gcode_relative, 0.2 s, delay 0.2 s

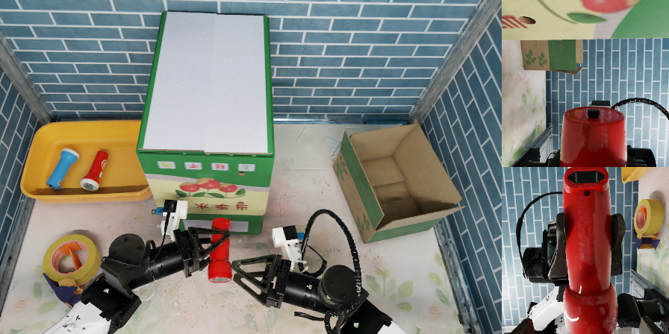R 194 -6 260, 29 95 -4, -1 -4 -100, 74. L 262 26 254, 38 -92 -7, 1 -7 100, 36. Camera -5 5 963, 52 -5 -85, -2 -100 4

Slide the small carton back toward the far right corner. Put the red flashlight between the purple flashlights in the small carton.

T1 G91 G1 X0.7 Y6.2 Z-2.1 A-0.3 B0.2 C0.3 S58.3
T2 G91 G1 X0.0 Y0.0 Z0.0 A0.0 B0.0 C0.0 S13.8
